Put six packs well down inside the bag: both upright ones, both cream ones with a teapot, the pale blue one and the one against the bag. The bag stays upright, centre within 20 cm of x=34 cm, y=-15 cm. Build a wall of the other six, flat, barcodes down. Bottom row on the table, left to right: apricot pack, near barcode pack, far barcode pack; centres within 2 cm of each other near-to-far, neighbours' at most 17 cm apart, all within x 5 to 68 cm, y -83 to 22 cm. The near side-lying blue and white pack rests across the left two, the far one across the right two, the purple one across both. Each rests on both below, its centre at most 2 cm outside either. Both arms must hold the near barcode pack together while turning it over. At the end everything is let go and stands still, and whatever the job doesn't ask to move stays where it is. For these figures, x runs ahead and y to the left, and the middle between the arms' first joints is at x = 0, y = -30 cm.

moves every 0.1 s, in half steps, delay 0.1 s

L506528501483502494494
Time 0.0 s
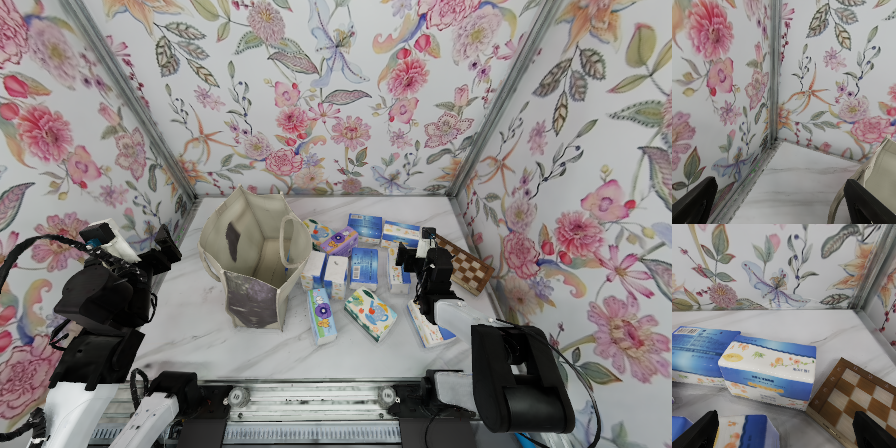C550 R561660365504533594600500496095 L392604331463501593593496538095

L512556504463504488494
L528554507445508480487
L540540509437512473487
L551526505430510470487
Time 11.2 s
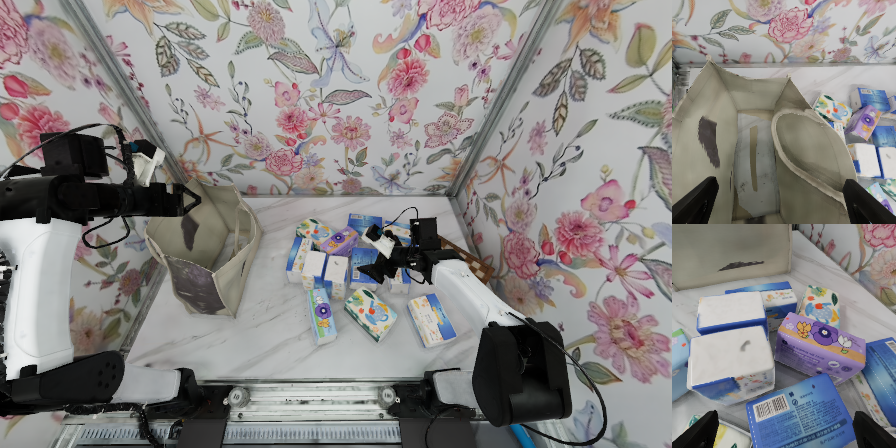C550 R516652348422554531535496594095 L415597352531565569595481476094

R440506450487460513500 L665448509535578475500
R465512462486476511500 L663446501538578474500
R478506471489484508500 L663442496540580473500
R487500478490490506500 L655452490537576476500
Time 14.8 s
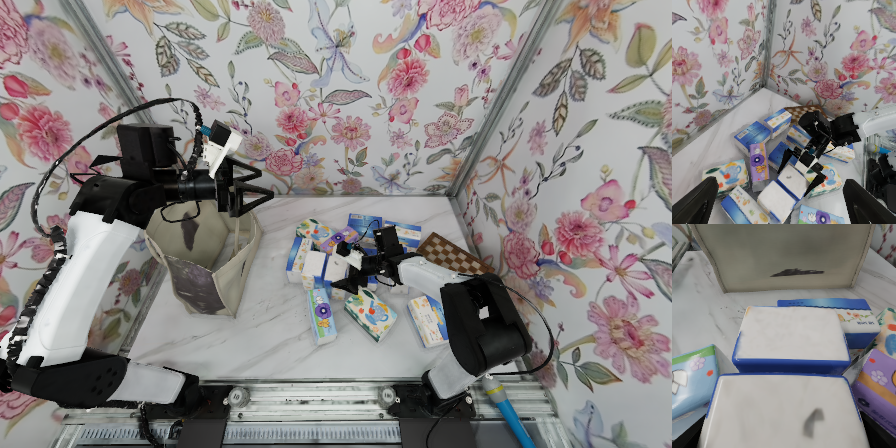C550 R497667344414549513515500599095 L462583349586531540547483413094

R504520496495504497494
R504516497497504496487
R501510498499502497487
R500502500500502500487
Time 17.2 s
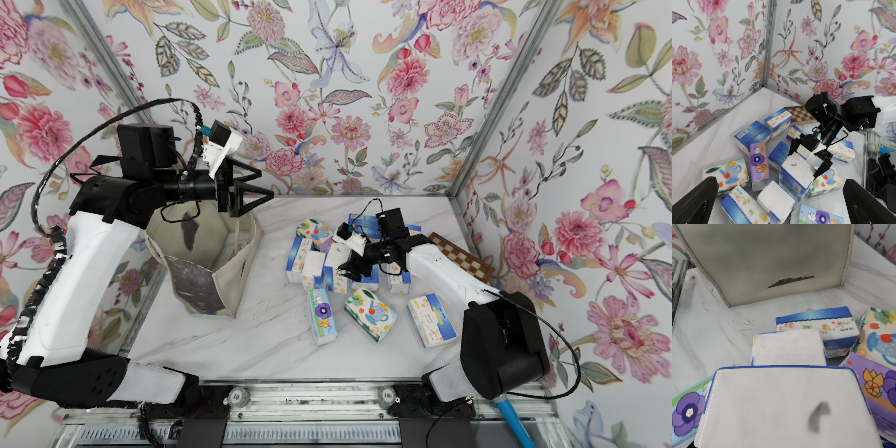C550 R501649344419556517530515594077 L462583349586532540547483413094

R573410528453572519500
R567404531453574528500
R557398533455576536500
R532390538459568547500
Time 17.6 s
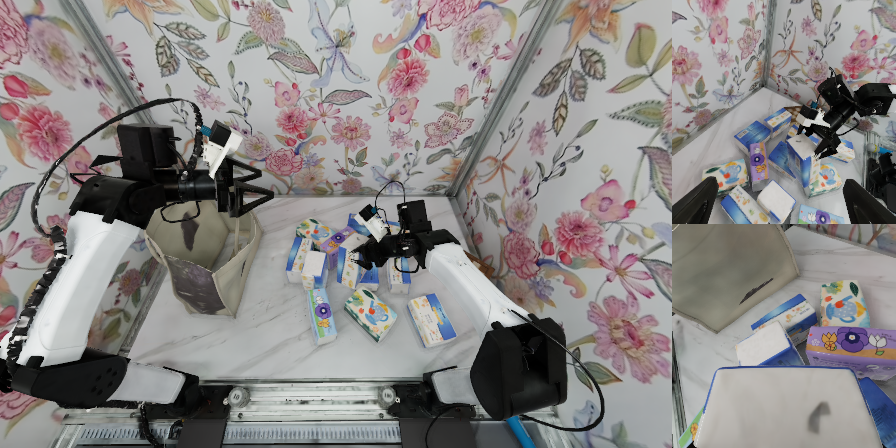C550 R513641349425557532560539570077 L462583349586532540547483413094

R512384544463562556500
R486376551466552564500
R471370555471546568500
R463364556471540572500
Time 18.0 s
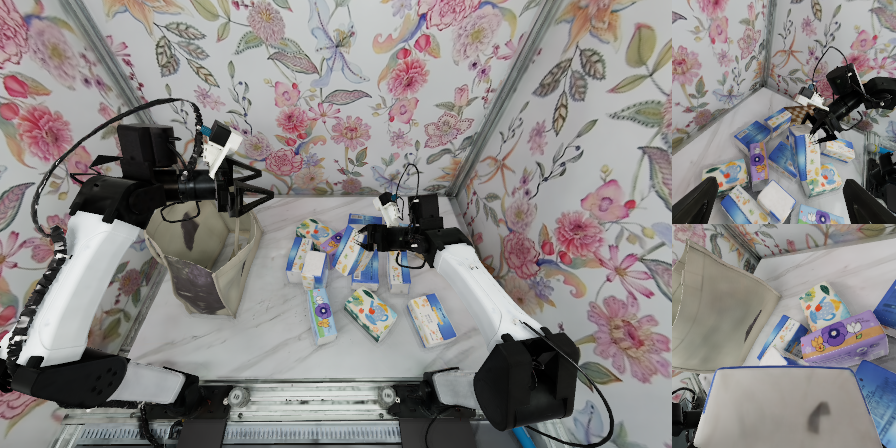C550 R514632354425550543565567537077 L462583349586532540547483413094

R460366554470534574500
R459368551469530576500
R460370549468526578500
R463368544467524580500
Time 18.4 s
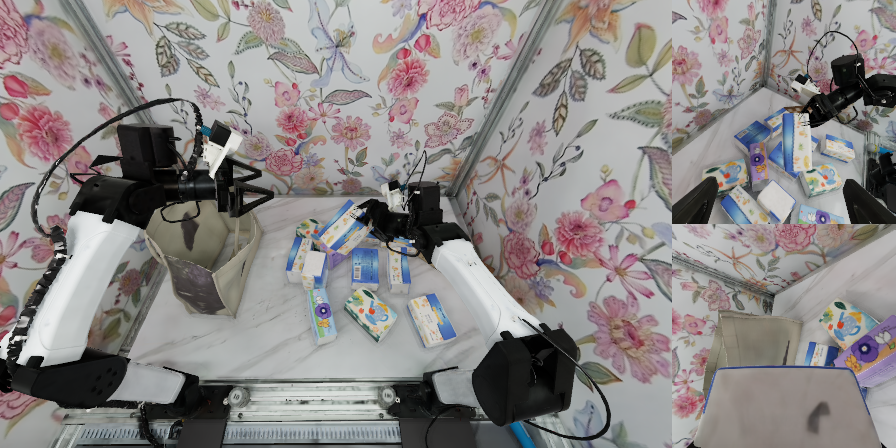C550 R510622362422537550546588507077 L462583349586532540547483413094

R463364542469522581500
R463366542471520577500
R463370542473518572500
R441374520484512559500
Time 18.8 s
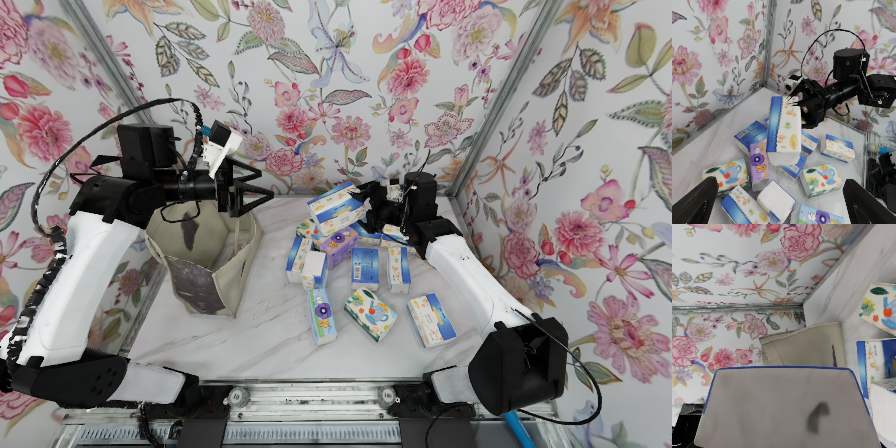C550 R505612368419524554515597480077 L462583349586532540547483413094

R418376495494504548500
R421388479505498536500
R441398480512498526500
R476416495515502519500
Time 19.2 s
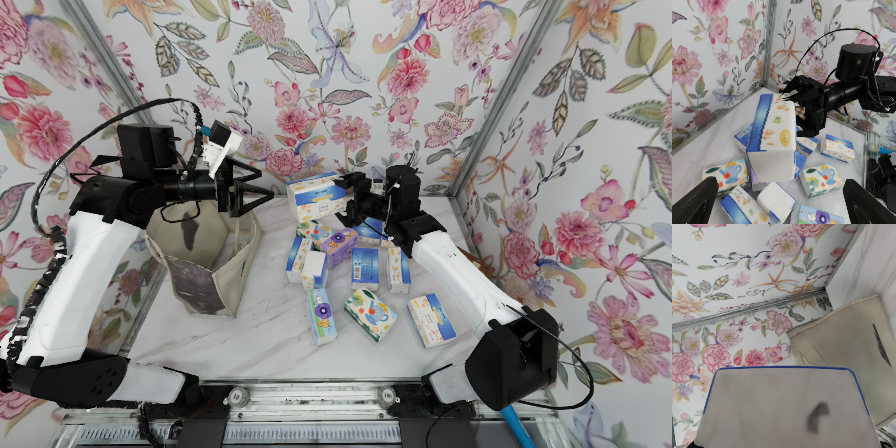C550 R491605364416517551501596471077 L462583349586532540547483413094

R496428504516504512500
R504430506519502512500
R503432504519500512500
R501436503517500511500
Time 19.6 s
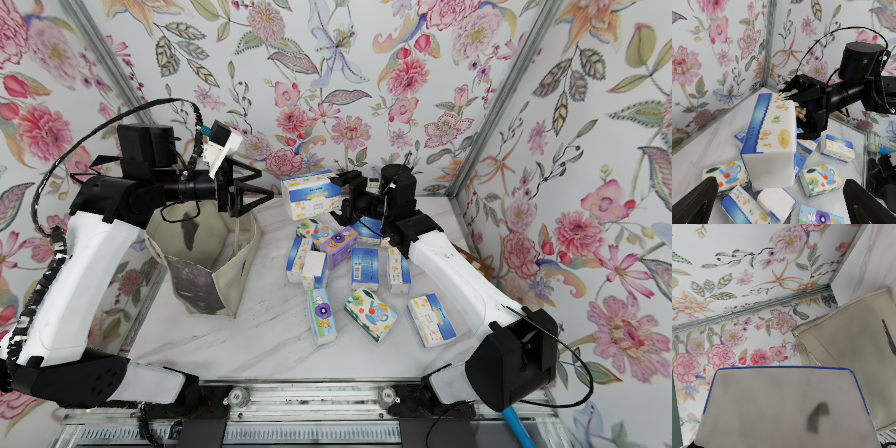C550 R491603365417516553499595470077 L462583349586532540547483413094

R499438502517500511500
R499444502518500509500
R500460500514500507500
R500478500509500504500
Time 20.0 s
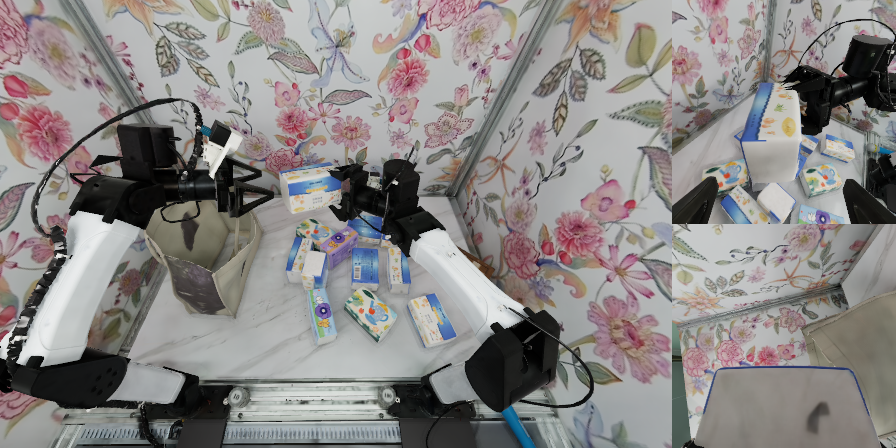C550 R491597365416510554495597476077 L462583349586532540547483413094

R501490498
R501494498
hold
hold
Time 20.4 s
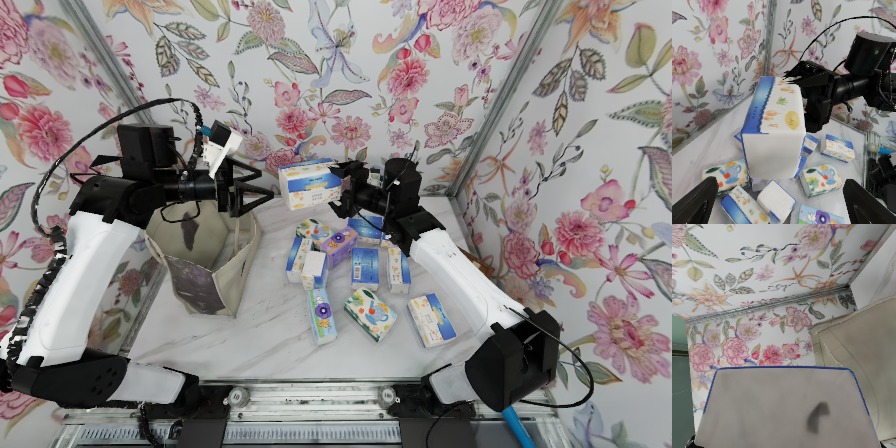C550 R491596365416507554494597478077 L462583349586532540547483413094

hold
L506498514497498496500
L513496529496496491500
L539508539494496490500
L564522550493498492500
L580534546493502496500
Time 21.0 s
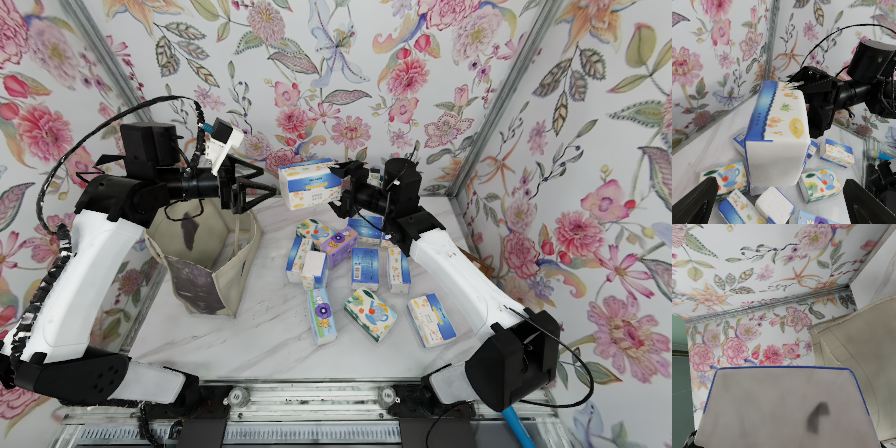C550 R491596365416507554494597478077 L466584351587530540547479414094

L579536544
L554524536498500499500
L537512525
L519502521
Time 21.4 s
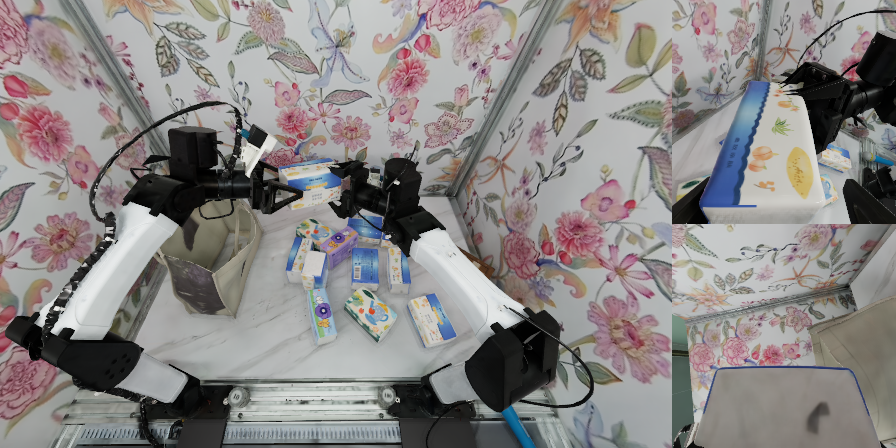C550 R491596365416507554494597478077 L476590355587532537545476414094

L511498514
L510498512
L508500511
L508500511501500498494
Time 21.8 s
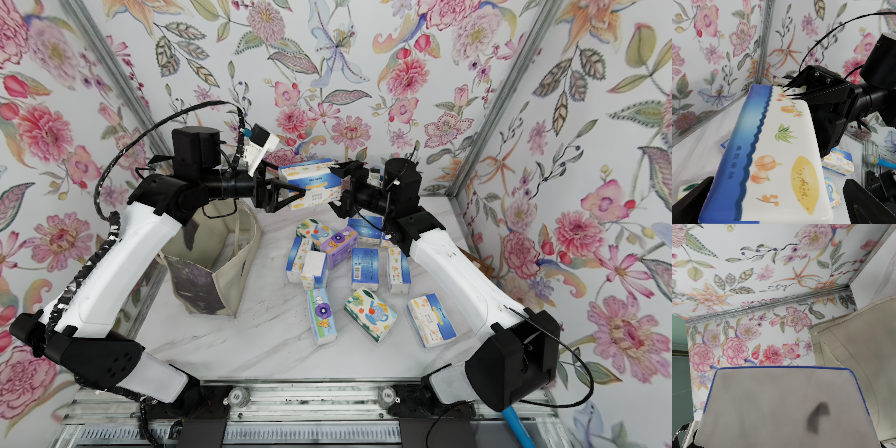C550 R491596365416507554494597478077 L477589356587531538546477414094

L508502511501500498494
L509502509501500498487
L505500507501500498487
L503498504500500500487
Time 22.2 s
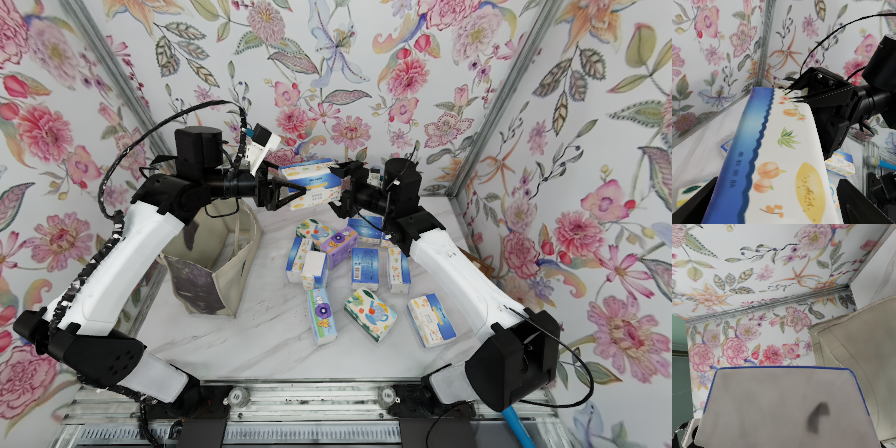C550 R491596365416508554494597478077 L478589357587531538545476414078

L499500502500500500487
L500500500500500500487
L498496499500500500487
L499496497500500500487
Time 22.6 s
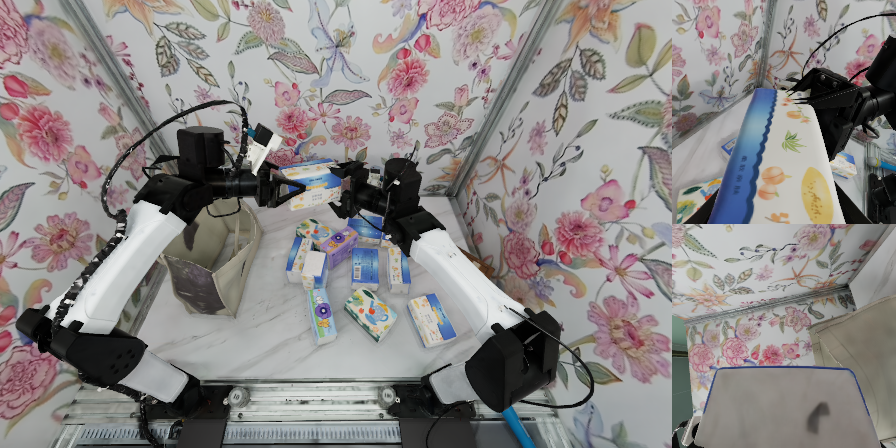C550 R491596365416508554494597477077 L478590357587531538546476414061

L500496496500502500487
L500496496500502500487
L500496496500502500487
L500496496500502500494
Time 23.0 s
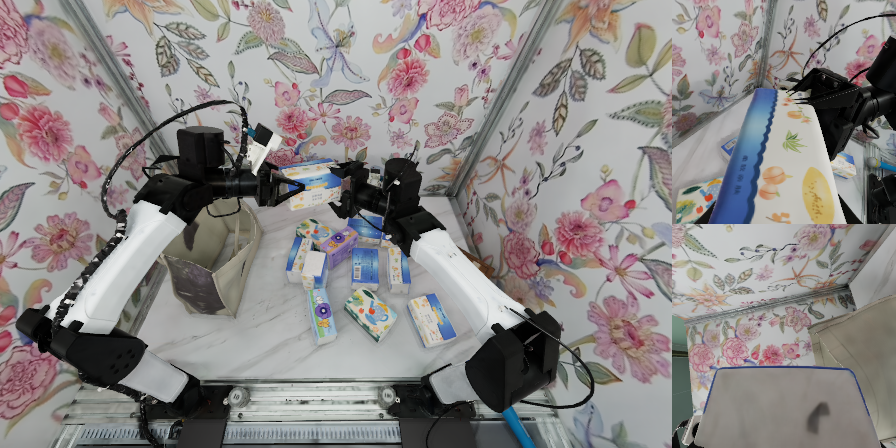C550 R491596365416508554494597477077 L478590357587531538546476415055

L499498497500500500494
L499498497501500498494
L499498497500500500504
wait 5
R500502500500500500519
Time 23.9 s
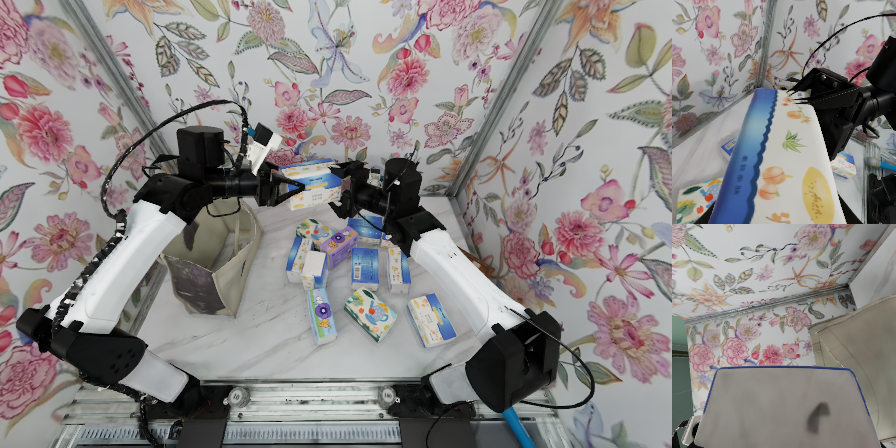C550 R491596365416508554494597477077 L478590357587531538546476414055

R500502500500500500519
R500502500500500500512
L500494500
R500504500 L500494500
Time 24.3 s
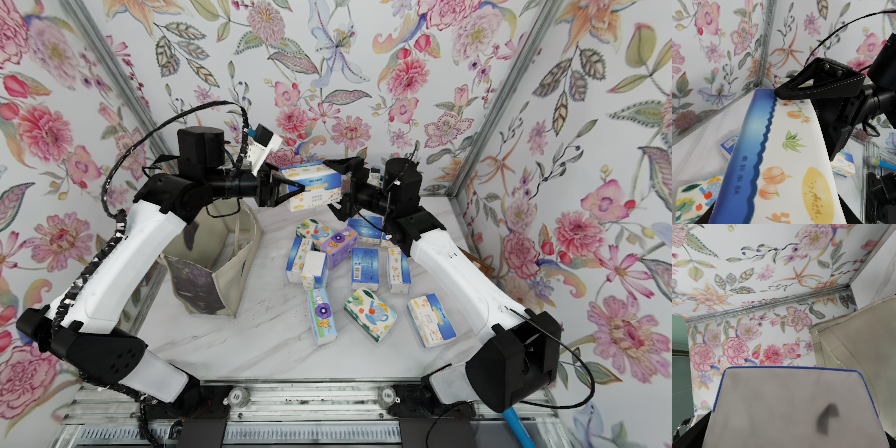C550 R491595365416507554494597478094 L478590357587532538546476415055

R500504500 L500494500
R498504499 L500494500
R498506499498498499500 L500494500
R504506491498496499500 L500494500
R512506484496494498500 L500494500
R535508470497496496500 L500494500
R558510460499498493500 L500496500
R577520458504506482500 L497502501500498500500
R583528459509510473500 L496508500496496503500
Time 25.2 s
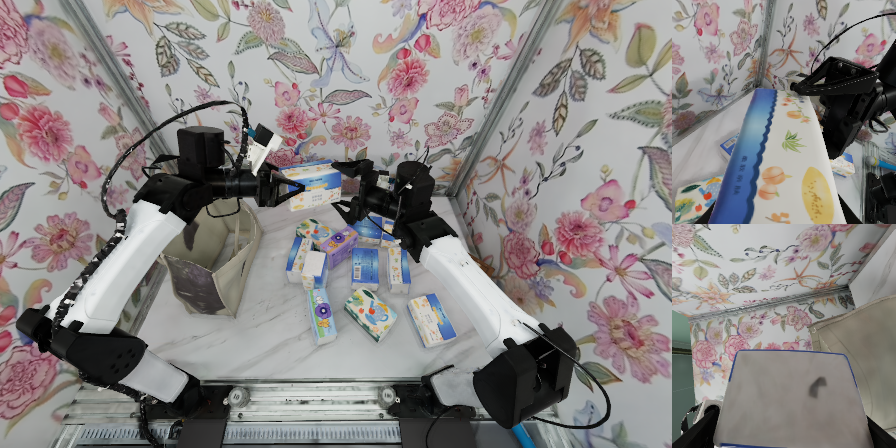C550 R500594360417507556496598481094 L478590357587531538546476414055

R584538461518516455500 L476518499487486507500
R585548464524520443500 L456526498478474513500
R584560466524522429500 L411518491471456519500
R588570468524524420500 L373502481470440521500
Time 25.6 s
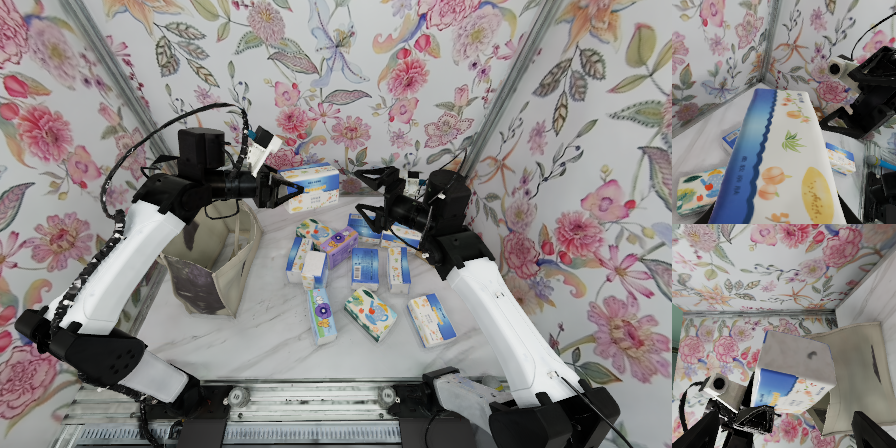C550 R513593353425513565515599498094 L475593357583538541553472420055

R589578470520524414500 L339488473473428522500
R590584471517524408500 L330486464474422525500
R589586473512520403500 L332500461473420527500
R591586474507518401500 L333522464469418527500
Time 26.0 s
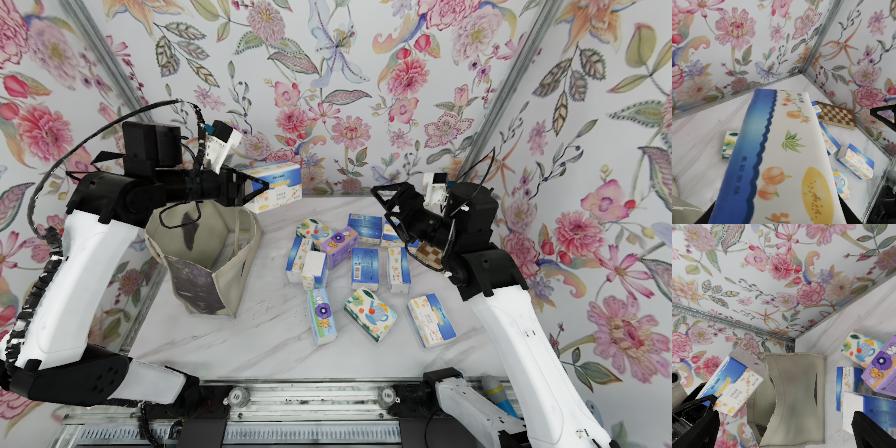C550 R526598347442527577553584510094 L451585353560548564579473445055

R589582473502514398500 L335554472459418529500
R591574469500510397500 L338574475454420529500
R589560464497506398500 L354594483448426528500
R591552460496502400500 L369612490444434528500
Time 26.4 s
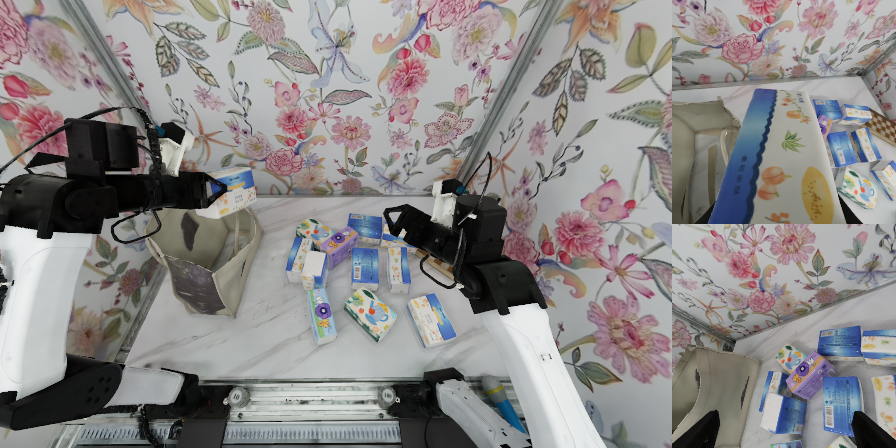C550 R538606343464544582586550510094 L428590349528564572596478483055

R583544459492500409500 L396638506436452531500
R578540461490498417500 L419658520428466533500
R557532470486498437500 L432674520424484536500
R542526478487500454500 L437676514424496540500
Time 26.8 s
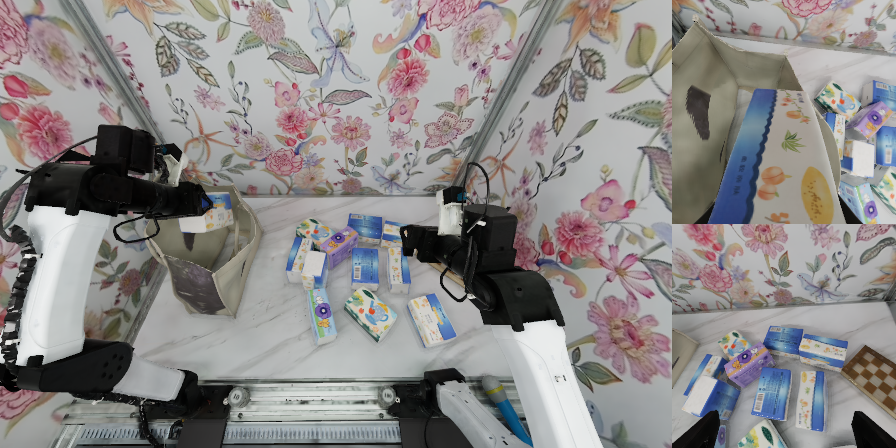C550 R549610337483554583599512512094 L417609353506585552599489505055

R527520487489500472500 L430668492425508539500
R516516490490502484500 L426664479422518539500
R510514494490502493500 L427660468424520531500
R507512495491502496500 L430654461425520525500
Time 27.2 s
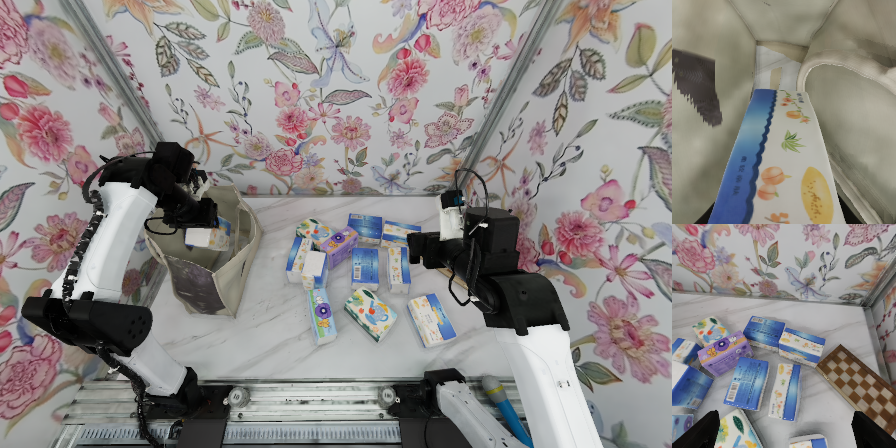C550 R551611336489556582599502512094 L409632355494597523600506501055

R506510496492502498500 L441646457431514517500
R504510496492502498500 L447638458437510511500
R504508497494502499500 L458630459447506507500
R503508499494502499500 L465626462454502506500
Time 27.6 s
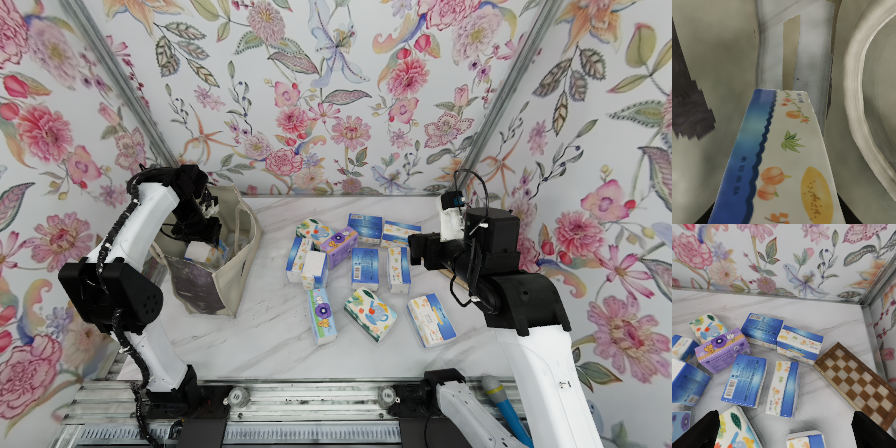C550 R552611335490558581599501512094 L402652353491600498599509495055

R502508501 L474608462463502506500
R499504502 L479592461468502506500
L481566462472500506500
L481548462475500505500
